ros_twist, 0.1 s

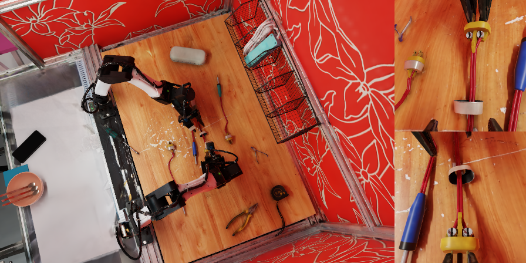R 387 -130 54, 6 73 -68, 99 -10 -2, 14. L 385 8 52, 35 -78 -53, -92 -16 -37, 43. Camera 246 -350 1400, 9 24 -97, 94 -33 1

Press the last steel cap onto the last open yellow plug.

right_twist: {linear: {x: 0.000, y: 0.000, z: 0.000}, angular: {x: 0.00, y: 0.00, z: 0.00}}
right_gripper: {position: 0.007}
left_twist: {linear: {x: 0.019, y: -0.044, z: -0.043}, angular: {x: 0.00, y: 0.00, z: 0.00}}
left_gripper: {position: 0.044}
